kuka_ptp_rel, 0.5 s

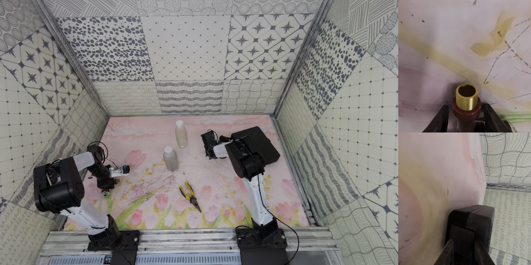R joints 25 129 75 2 61 -38, 487 -235 41, 63 -67 -39, 25 -31 92, 23. L joints 19 98 52 -43 -1 89, 256 398 15, 0 0 -100, -93 -36 0, 41. Camera -129 -58 879, 63 0 -77, -1 -100 -1

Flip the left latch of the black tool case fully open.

R: PTP_REL {A1 1.80, A2 0.43, A3 1.48, A4 -3.45, A5 1.16, A6 3.45}
R: GRIP(21.9)
L: GRIP(40.0)
